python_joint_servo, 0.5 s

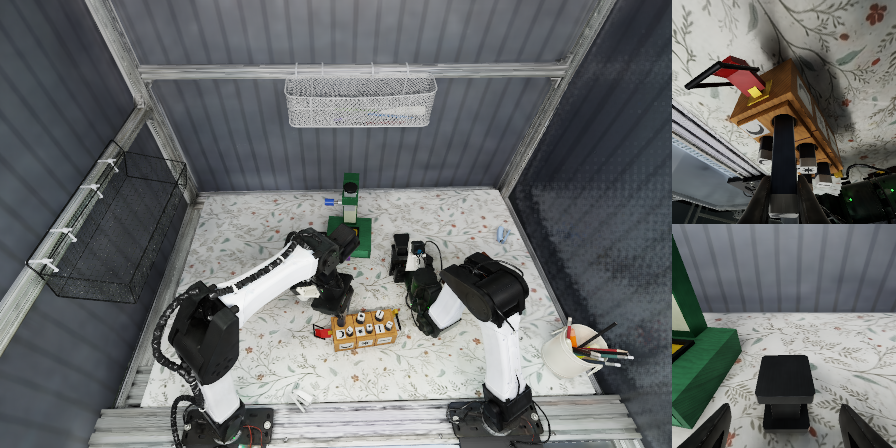R joints 27 123 33 83 24 4, 429 -162 68, 99 5 -13, 5 -100 -3, 76. L joints -42 102 85 -69 19 -109, 215 37 131, -17 -28 -94, 91 -41 -5, 17. Camera -122 54 880, 63 -1 -77, -2 -100 -1
right.servo_j([0.464, 2.138, 0.572, 1.442, 0.419, 0.071])
right.gripper.move(0.076)
left.servo_j([-0.734, 1.778, 1.484, -1.206, 0.323, -1.903])
left.gripper.move(0.017)

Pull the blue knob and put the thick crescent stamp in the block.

right.servo_j([0.416, 2.207, 0.721, 1.339, 0.370, 0.056])
left.servo_j([-0.725, 1.745, 1.259, -0.962, 0.332, -1.912])
left.gripper.move(0.002)
